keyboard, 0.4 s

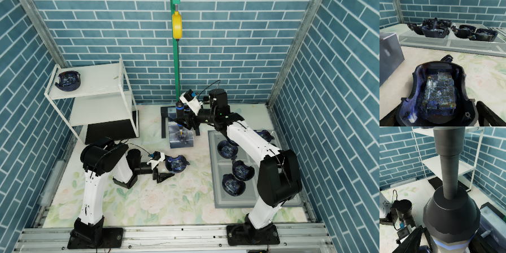R -36 610 544, -89 33 32, 36 7 93, 59. L -84 871 447, 96 19 18, 19 -3 -98, 89. Camera 896, 1 78 62, 100 -1 0

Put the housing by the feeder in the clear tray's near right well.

R> d21 f1 s8 z33 L> a19 r5 s5
